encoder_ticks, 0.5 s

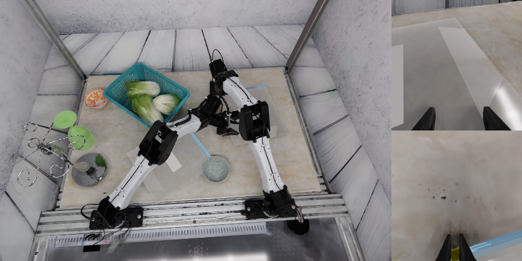R joints 17 155 140 -51 10 20, 594 -164 22, 45 -7 -89, -11 -99 2, 11. L joints -44 156 120 -5 48 35, 372 -224 18, -14 -88 -45, -98 17 -3, 51. Camera -96 2 912, 46 -3 -89, -6 -100 0
2246,3809,3639,1465,2161,2278,11,1548,3827,3414,1993,2592,2441,51

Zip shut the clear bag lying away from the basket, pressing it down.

2255,3812,3647,1461,2160,2276,0,1543,3848,3409,1969,2587,2437,50
